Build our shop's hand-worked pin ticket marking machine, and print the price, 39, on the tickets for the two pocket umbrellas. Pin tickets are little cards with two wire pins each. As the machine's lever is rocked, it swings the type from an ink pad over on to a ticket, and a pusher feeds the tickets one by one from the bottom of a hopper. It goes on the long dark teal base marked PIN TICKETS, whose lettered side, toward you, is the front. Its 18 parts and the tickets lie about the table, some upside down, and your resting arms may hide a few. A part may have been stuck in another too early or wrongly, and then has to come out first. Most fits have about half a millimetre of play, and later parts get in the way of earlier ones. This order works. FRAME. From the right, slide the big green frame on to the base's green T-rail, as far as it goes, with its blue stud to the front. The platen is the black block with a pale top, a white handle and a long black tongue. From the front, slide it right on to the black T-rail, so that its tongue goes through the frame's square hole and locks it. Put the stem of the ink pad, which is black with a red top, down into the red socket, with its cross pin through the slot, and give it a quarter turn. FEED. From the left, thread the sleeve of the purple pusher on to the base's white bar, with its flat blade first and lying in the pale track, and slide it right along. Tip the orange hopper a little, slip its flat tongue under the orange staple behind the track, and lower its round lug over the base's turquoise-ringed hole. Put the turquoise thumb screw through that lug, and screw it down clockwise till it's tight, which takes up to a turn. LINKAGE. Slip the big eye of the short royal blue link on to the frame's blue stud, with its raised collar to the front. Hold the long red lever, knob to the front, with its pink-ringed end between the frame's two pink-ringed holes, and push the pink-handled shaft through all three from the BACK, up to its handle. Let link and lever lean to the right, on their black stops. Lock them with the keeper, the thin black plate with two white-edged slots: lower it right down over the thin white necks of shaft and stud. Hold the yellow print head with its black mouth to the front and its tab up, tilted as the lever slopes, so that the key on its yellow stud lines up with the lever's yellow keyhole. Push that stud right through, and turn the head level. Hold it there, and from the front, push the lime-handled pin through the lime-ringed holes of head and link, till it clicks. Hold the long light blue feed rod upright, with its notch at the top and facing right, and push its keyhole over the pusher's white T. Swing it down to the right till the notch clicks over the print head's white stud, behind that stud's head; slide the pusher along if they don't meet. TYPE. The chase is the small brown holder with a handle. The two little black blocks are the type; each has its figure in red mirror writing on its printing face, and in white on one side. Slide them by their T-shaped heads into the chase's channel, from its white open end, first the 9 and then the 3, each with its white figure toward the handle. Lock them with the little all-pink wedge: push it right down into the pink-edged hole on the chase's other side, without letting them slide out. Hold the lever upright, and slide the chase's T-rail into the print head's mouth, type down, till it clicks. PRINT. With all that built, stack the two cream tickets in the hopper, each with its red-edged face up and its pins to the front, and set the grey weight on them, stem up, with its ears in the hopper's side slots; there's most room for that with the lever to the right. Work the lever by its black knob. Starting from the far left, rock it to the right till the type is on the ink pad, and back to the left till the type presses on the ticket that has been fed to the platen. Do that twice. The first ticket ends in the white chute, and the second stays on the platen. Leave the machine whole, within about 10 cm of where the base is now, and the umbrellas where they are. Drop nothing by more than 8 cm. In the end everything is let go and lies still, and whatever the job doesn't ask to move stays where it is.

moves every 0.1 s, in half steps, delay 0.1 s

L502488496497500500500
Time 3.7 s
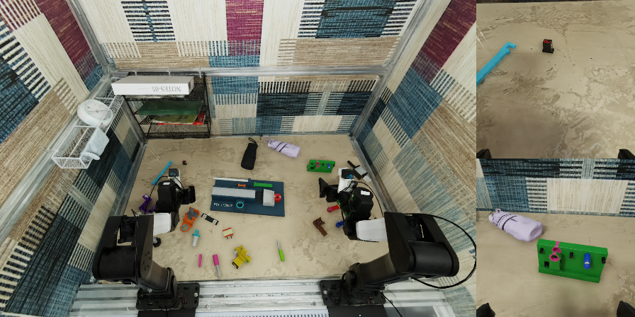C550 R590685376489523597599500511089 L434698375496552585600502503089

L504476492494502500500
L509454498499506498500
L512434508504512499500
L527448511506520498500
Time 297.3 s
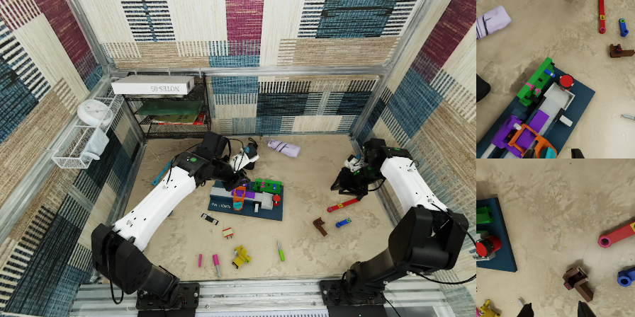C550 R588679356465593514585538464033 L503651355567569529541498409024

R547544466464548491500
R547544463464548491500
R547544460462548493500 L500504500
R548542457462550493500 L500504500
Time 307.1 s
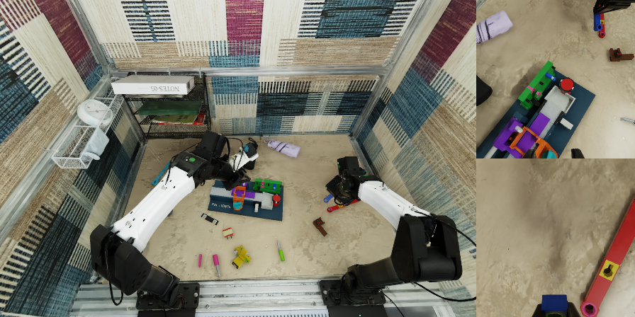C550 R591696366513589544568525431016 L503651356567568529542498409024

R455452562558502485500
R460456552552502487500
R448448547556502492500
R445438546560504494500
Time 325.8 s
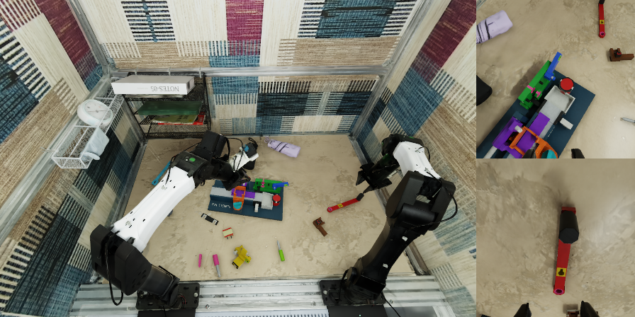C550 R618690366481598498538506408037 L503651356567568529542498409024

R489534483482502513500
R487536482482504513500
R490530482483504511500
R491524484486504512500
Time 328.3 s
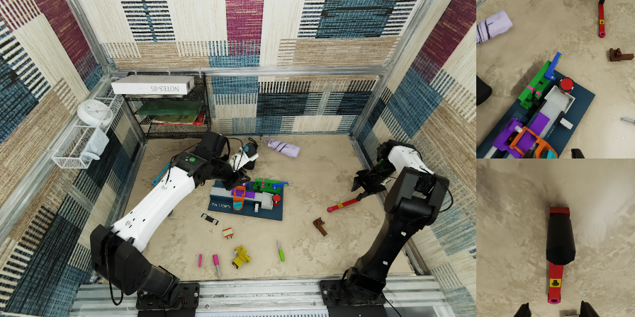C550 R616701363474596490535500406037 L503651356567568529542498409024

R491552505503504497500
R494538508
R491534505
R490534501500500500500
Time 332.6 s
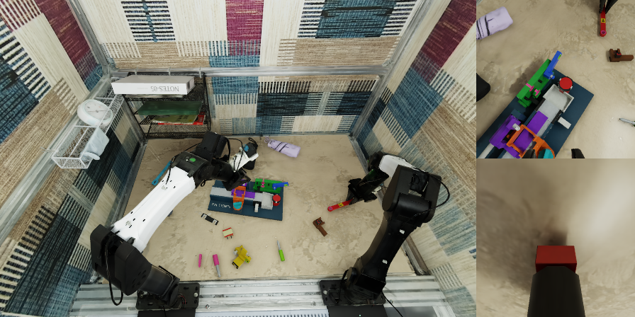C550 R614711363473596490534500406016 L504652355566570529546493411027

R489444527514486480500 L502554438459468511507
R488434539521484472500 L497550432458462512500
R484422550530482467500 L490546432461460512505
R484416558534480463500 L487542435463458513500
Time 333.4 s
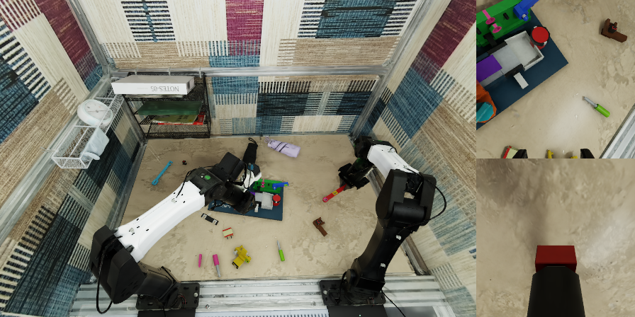C550 R605697373494600502552505415016 L505667336551584517569471434037

R481416552538488473500 L477530454480466514500
R481408555542488472500 L474532457480464517500
R483408554541490474500 L473532455482466515500
R479402552542492475500 L470532455483464517500
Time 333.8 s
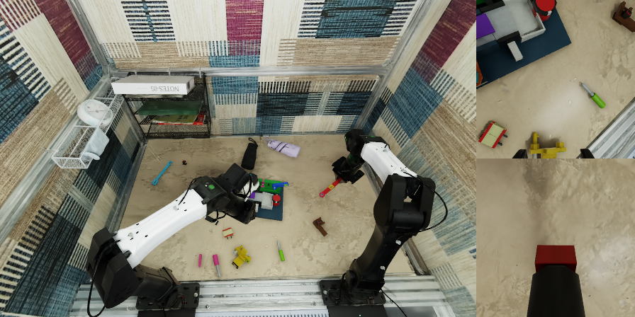C550 R599688377502599514560510421016 L504672329544589514579469447037

R476398552543492477500 L465532456484462519500
R473396549546492477500 L465532456487462519500
R470392549549494477500 L461532457487462519500
R470390549551494480500 L457534458488460520500
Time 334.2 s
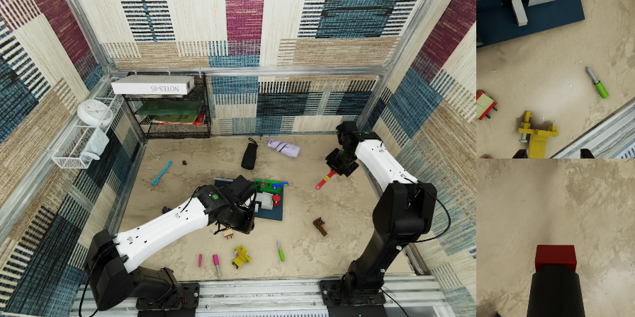C550 R591678382509596528567515428016 L502677321536593512588471461037

R472388550553496482500 L455532459491460521500
R466392552557496483500 L451532458492458522500
R457392555559496487500 L447534456494456524500
R462404551556498489500 L449530465495460522500
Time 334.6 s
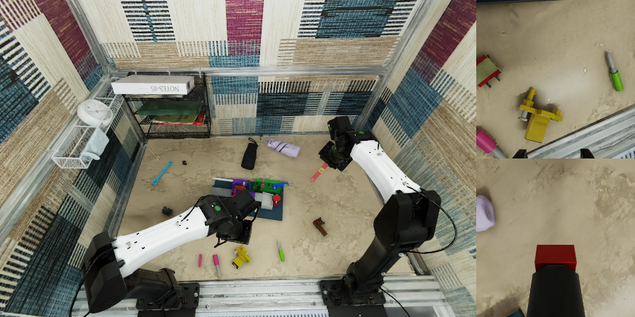C550 R583668387512588545573523436016 L497682313526596511595477478037

R452422546559498492500 L442530465499456524500
R447440542560498494500 L438532466502454524500
R453452537553500494500 L441526471504460523500
R447452537558500498500 L434528472507456523500
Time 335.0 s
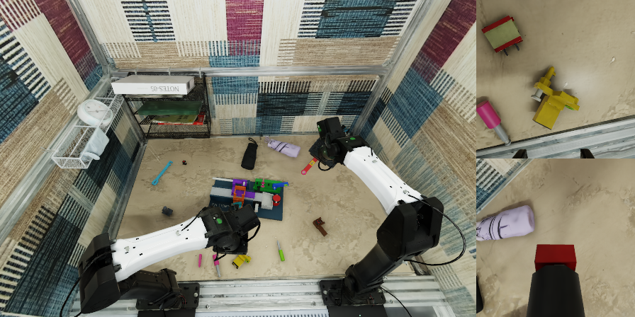C550 R572665389512579561578530446016 L492687307515598512599485494037

R447452537564502501500 L429528471511452525500
R438454523566502504500 L420532468513452525500
R435448519570502509500 L420528473516454525500
R438440510573504515500 L426522484518458521500
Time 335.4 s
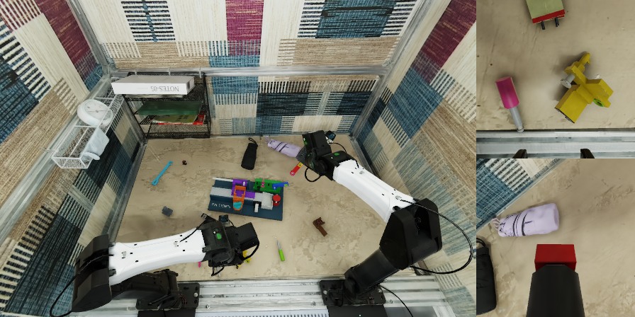C550 R561668389509567574581538456016 L485692300505599516599493512037

R443434501572506517500 L434516490520464520500
R450428490572506523500 L443510498517472517500
R452424480570506527500 L452508502514480514500
R463428471564506529500 L458504506512486514500
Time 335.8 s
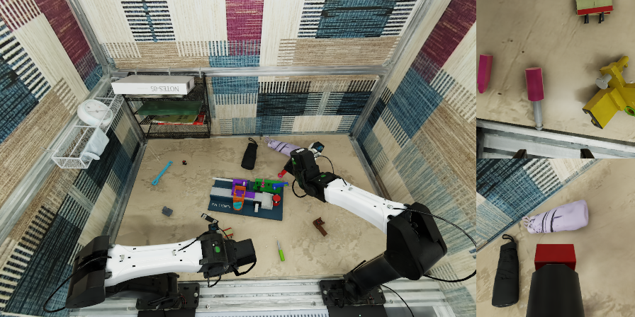C550 R550671385503550586581549469016 L480694298498598521597497525037

R473430468560508531500 L464502507510492512500
R485430473553508529500 L468498506508496512500
R493434477546508527500 L468498506508498512500
R502436480539508525500 L470500505508498512500
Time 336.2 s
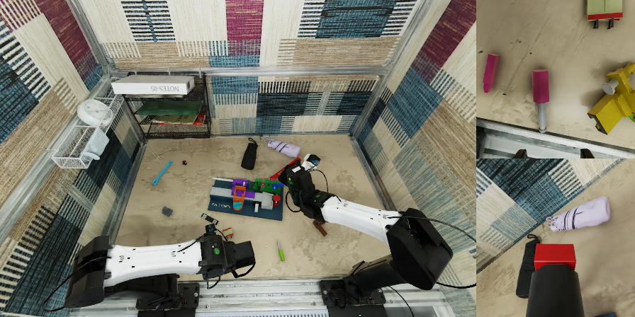C550 R545671379498536593578558479016 L479695298497598522596496527037

R503442482535508523500 L470500505508498512500
R506446482531508521500 L473500505506498510500
R506450485527506519500 L481498506504498507500
R508454485523506518500 L490498503
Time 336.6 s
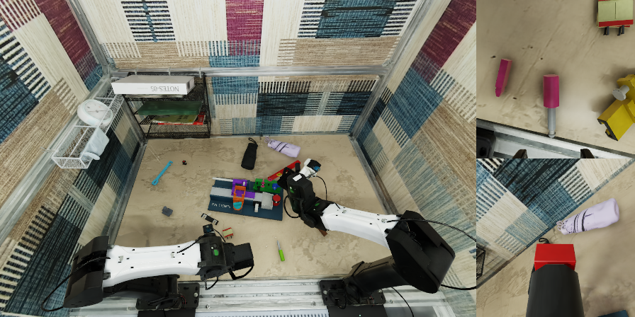C550 R543670376497530595576563483016 L476694298493597525596500528037

R508456485523506518500
R509460482521506516500
R508464485520506514500
R511462491519506513500
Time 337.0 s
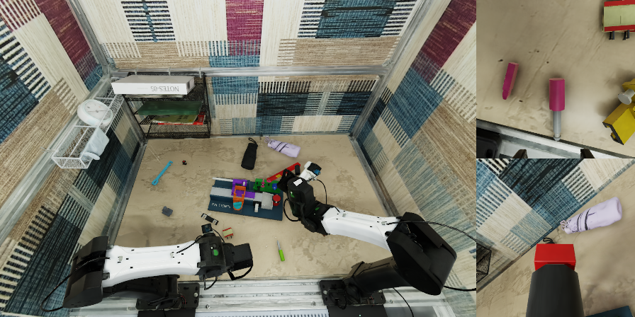C550 R542670373496527596575564485016 L475694298492596525596501528037

R512458495517506514500
R513458497517506514500
R513458497516506513500
R513460497516506513500
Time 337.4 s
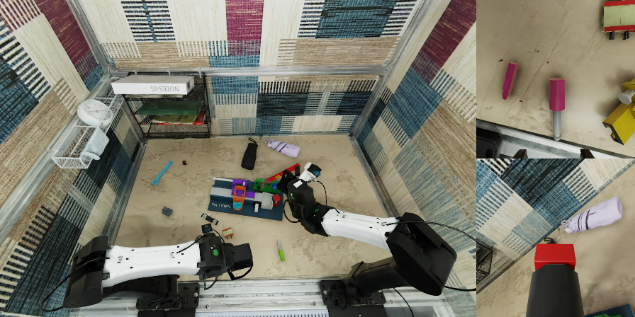C550 R543669373496526596574565486016 L475694298492596525596501528037

R509464498515506511500
R506472500511504509500
R501484502507502505500
R500494500
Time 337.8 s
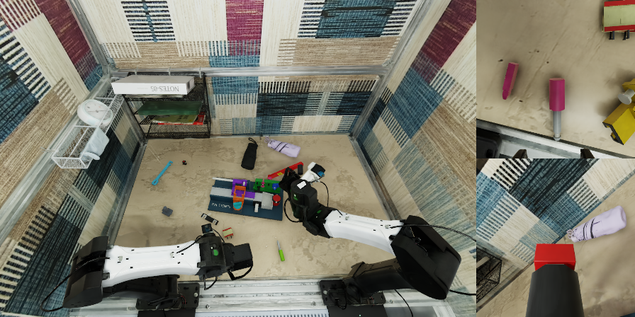C550 R544665373497520598571569488016 L475694298492596525596501528037

hold
hold
hold
hold
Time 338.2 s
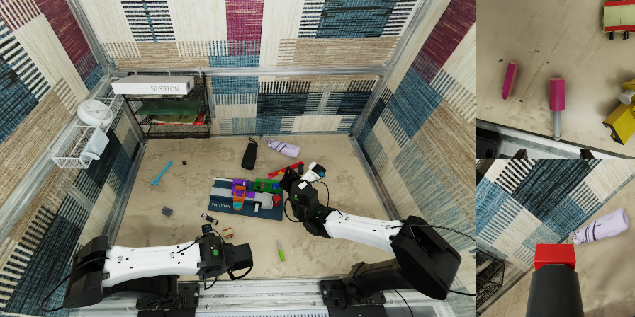C550 R544665373498519598570570488016 L475694298492596525596501528037

L508514512500504497500
L513526525500506494500
L506544535502504496500
L498554541502502499500
L498552535
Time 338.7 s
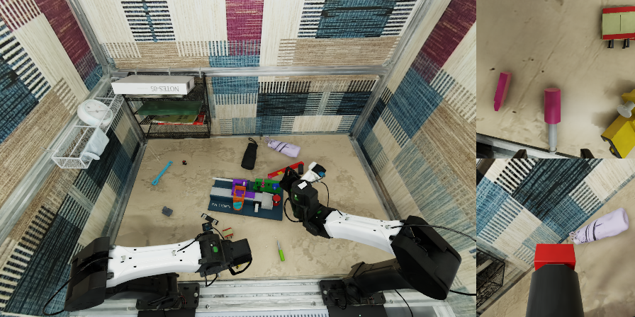C550 R544665373498519598570570488016 L475699302492596525596500529037

L503544531
L508538525502506496500
L507536520502504496500
L506528513
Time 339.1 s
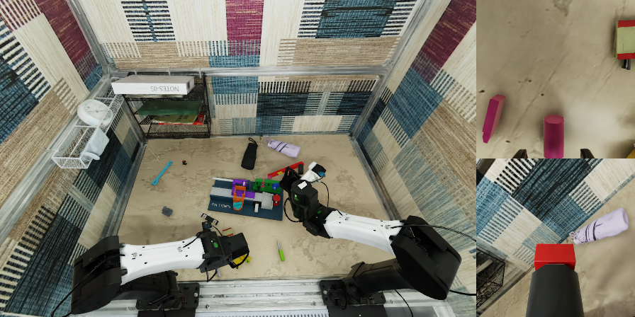C550 R544665373498519598570570488016 L474706306492596526596500529037

L506524510
L505522509
L501524507
L498524504
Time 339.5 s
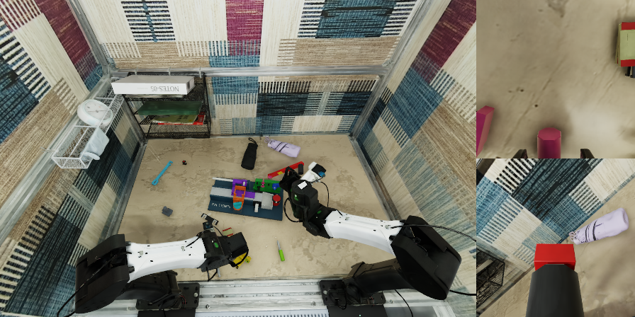C550 R544665373498519598570570488016 L474709307493596526596499529037

L498522504498502501500
L497520503
L497518503
L497512503
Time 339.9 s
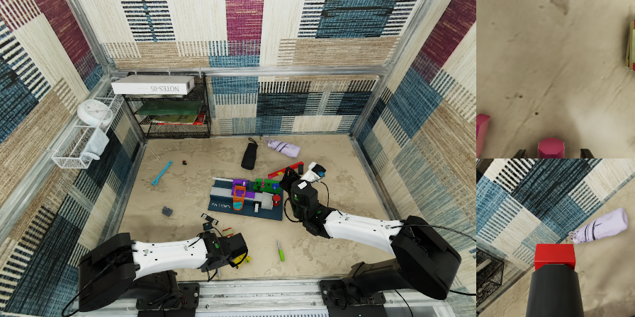C550 R544665373497519598571570488016 L473712307492596526596500529037

L498508501
L500506503
L498506501
L498506501497500503495
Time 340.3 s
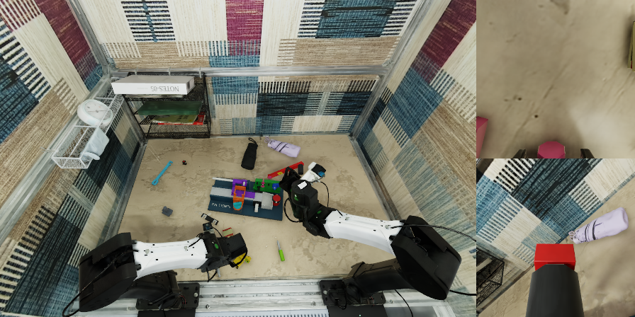C550 R544665373497520598571570488016 L473712307493596526596499529037

L497506500497500503495
L499504498498500501490
L502500499499500498490
L502500499499500498490
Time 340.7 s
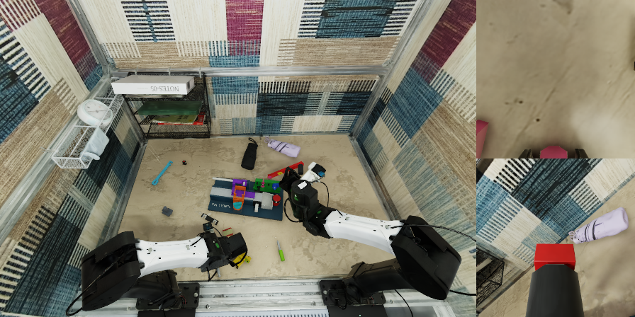C550 R544665373497520598571570488016 L473713307492596525596501529025

L500500500500500500495
hold
hold
hold
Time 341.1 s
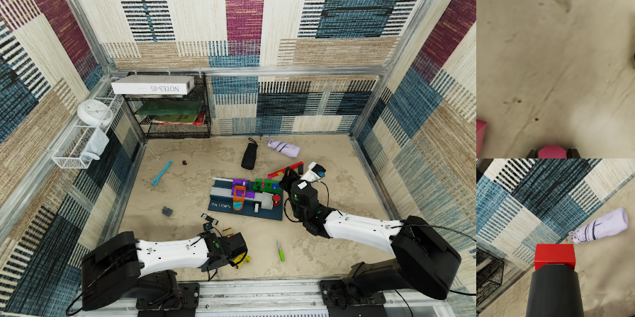C550 R544665373497520598571570488016 L473713307492597525596501528020

hold
L500498500500500500495
L500498500500500500495
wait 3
L500498500500500500495
L500498500500500500505
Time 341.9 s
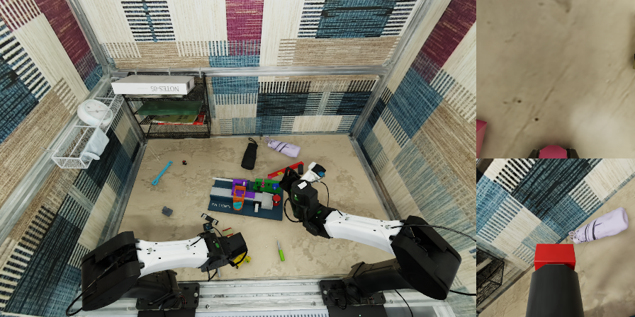C550 R544665373497520598571570488016 L473713307492597525596501528018

hold
hold
hold
hold
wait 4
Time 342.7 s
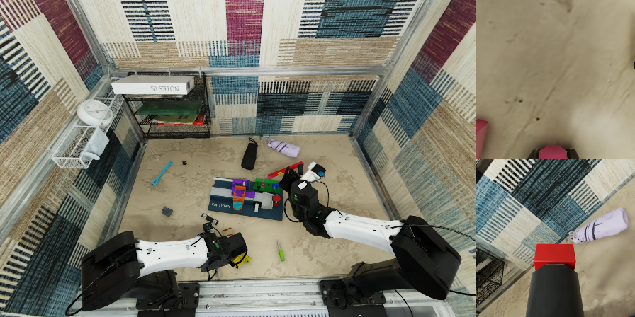C550 R544665373497520598571570488016 L473713307492597525596501528018

R502508499503500503500 L499484511500502500500
R502516499504500505500 L497468524500504503500
R502530496 L508454535503510500500
R500542497 L522448539509516498500
R497544500 L532442538513526497500
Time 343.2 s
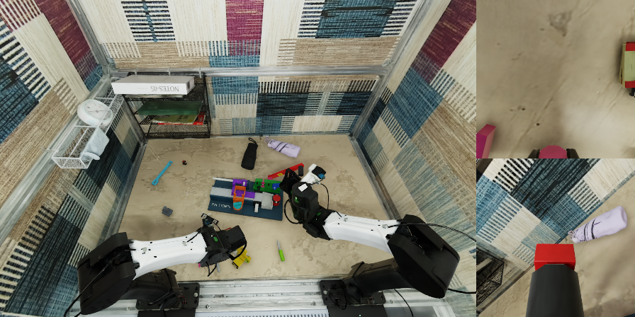C550 R544669372497519598571570488016 L474707311493596526596499527018

R496540501501500502500 L539436540519530497500
R497524503 L531446537517524499500
R498516501 L532442538521524498500
R500512503 L534438537524526498500
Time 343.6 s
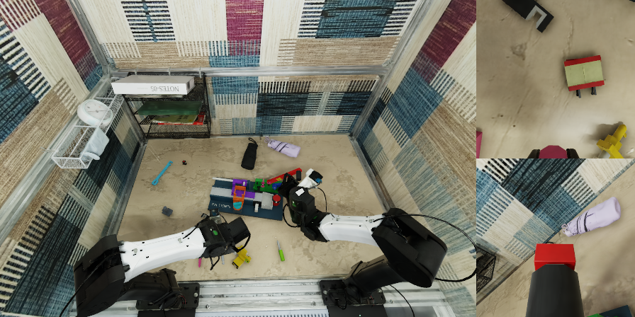C550 R544674372497520598571570488016 L480699316500595533599495515018

R498516501 L542424540527528495500
R500516500 L546414542532528494500
R502510499 L546410542532526494500
R502506499 L545412541532526494500
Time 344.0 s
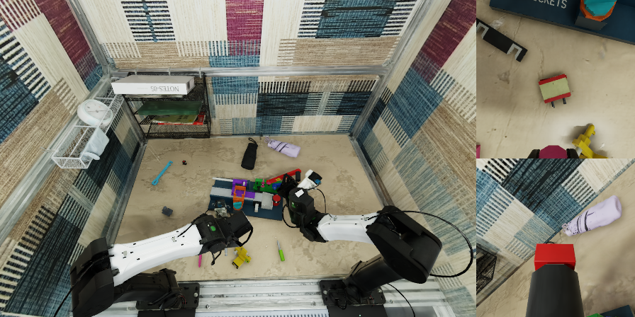C550 R544675372497519598570570489016 L485688321507590543600491502018

R502506499 L536432533526520496500
R503506500 L537432534529522494500
R503508500 L543426535533524493500
R503508500 L547422537536524490500
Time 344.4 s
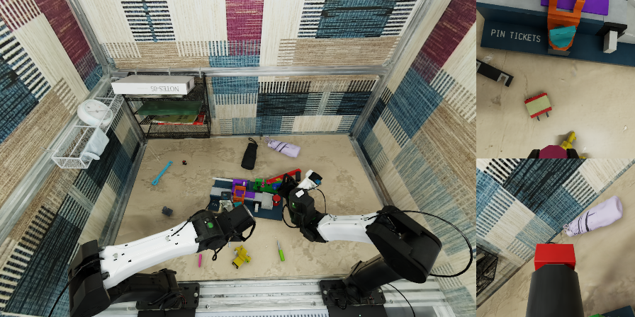C550 R544675372497518598570571489016 L488679325512586550599491491018

R503506500 L557414543542524485500
L559420545545522485500
L555428543542520485500
L556434542544520487500
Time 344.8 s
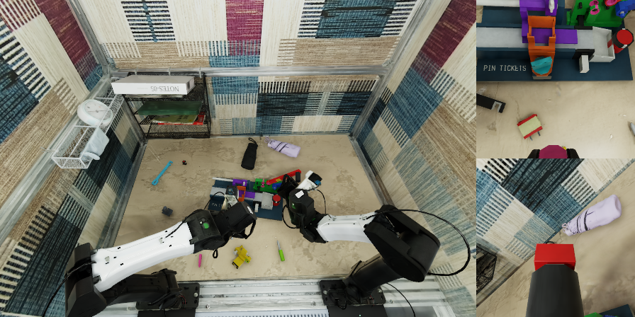C550 R544676372497519598570570489016 L493671329521577561597490478018

L552440540544518487500
L548448535542516488500
L539460527535512489500
L535464526532510491500
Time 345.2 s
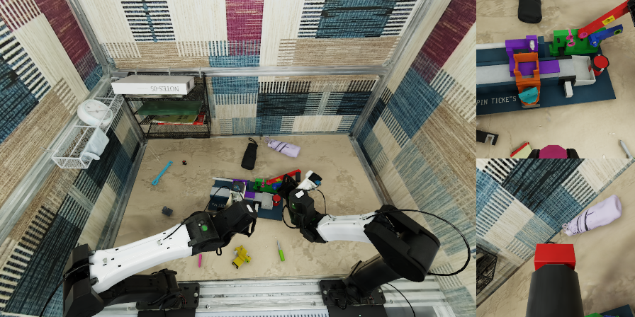C550 R544676372497518598570570489016 L498666333528566569595493469018

L535464523531510490500
L534464521533508490500
L531466518531508490500
L528464518529506488500
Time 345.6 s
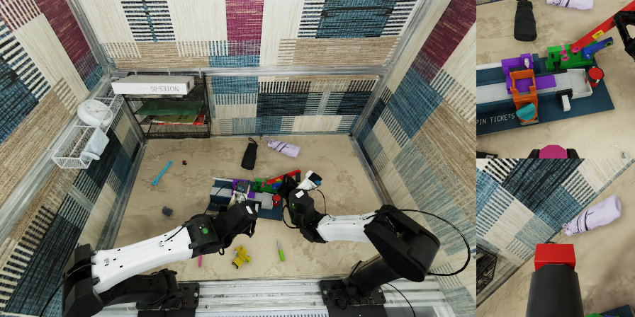C550 R544676372497518598570570489016 L500665335531559574593497463018

L527462519529506488500
L524464516528506490500
L523468512525504489500
L521470509519502489500
